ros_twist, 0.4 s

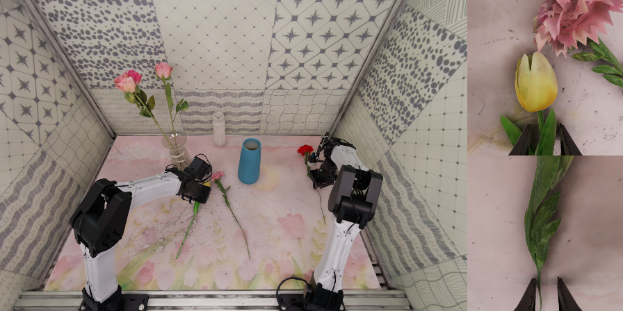R 426 -434 13, -1 0 -100, 20 -98 0, 23. L 375 66 15, 28 -16 -95, -37 -93 5, 31. Camera -46 -60 800, 63 0 -77, 0 -100 1

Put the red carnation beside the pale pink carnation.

right_twist: {linear: {x: -0.003, y: 0.000, z: 0.000}, angular: {x: 0.00, y: 0.00, z: 0.00}}
right_gripper: {position: 0.022}
left_twist: {linear: {x: 0.003, y: -0.003, z: -0.009}, angular: {x: 0.01, y: 0.00, z: 0.00}}
left_gripper: {position: 0.032}
